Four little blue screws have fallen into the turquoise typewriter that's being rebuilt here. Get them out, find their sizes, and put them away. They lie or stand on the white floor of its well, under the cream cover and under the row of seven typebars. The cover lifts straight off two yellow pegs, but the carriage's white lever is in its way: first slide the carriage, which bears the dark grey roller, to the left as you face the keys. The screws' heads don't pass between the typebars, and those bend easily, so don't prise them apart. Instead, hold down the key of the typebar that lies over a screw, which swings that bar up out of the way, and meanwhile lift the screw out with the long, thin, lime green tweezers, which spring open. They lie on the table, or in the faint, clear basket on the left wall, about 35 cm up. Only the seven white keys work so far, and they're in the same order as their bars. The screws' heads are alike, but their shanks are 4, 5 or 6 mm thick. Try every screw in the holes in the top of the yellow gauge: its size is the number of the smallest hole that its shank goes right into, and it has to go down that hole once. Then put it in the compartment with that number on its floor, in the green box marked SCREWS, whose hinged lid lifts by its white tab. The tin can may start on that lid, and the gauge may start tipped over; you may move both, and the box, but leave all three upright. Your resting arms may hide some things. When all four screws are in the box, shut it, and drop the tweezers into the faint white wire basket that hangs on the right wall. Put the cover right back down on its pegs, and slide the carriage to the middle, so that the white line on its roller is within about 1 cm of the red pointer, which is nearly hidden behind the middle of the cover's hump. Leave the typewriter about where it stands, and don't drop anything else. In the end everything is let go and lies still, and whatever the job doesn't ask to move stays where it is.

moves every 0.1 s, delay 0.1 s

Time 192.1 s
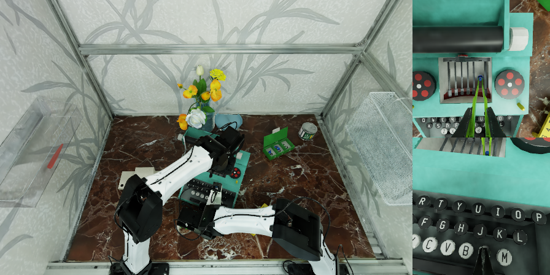C552 R509710333517568571597499477000 L515686358516592536593498464018

R500504498 L497487497500500503500
R500504497 L496487496500499503500
R500504497 L496486496500499504500
R500504498 L495480493499499503500
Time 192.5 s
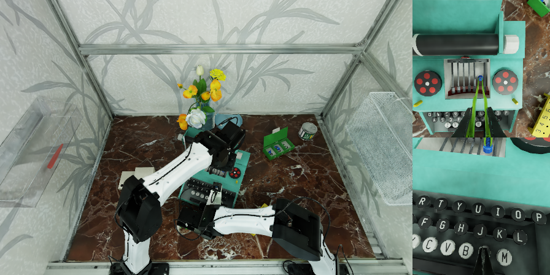C552 R509710333517568571597499477000 L515681358516592537593498464018

R501504498 L494475491499499503500
R501504498 L495470488499500498500
R500503498 L496467485498500494500
R500504497 L495476487495500482500
